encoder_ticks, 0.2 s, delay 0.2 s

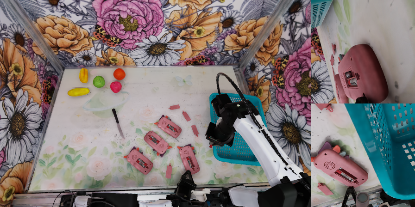R joints 11 86 73 -85 -7 38, 212 -246 149, -15 9 -98, -48 -88 0, 9. L joints -93 123 69 -3 -54 41, 108 -153 31, 78 -37 -50, -43 25 -87, 0. Camera 31 6 843, 48 -2 -88, -3 -100 1
2168,3023,2875,1081,1972,2482,9,991,3447,2830,2015,1436,2515,0

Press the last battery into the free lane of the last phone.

2367,2974,2832,1077,1982,2470,0,996,3463,2826,2008,1467,2525,0
